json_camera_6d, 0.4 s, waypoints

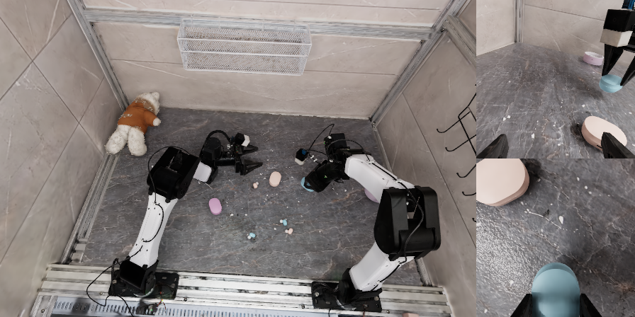R 266 86 916, -25 35 90, 71 -56 42, 40. L 72 -7 971, 99 -6 13, 14 72 -68, 79. Camera 869, 3 -55 -83
{"right": {"position": [0.266, 0.086, 0.916], "rotation": [-0.657, -0.746, 0.109, 0.710, -0.565, 0.419], "gripper": 0.040}, "left": {"position": [0.072, -0.007, 0.971], "rotation": [0.051, -0.688, -0.724, 0.135, 0.723, -0.678], "gripper": 0.079}}

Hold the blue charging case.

{"right": {"position": [0.203, 0.029, 0.901], "rotation": [-0.108, -0.956, 0.271, 0.979, -0.054, 0.198], "gripper": 0.035}, "left": {"position": [0.093, 0.001, 0.934], "rotation": [-0.007, -0.617, -0.787, -0.130, 0.781, -0.611], "gripper": 0.080}}
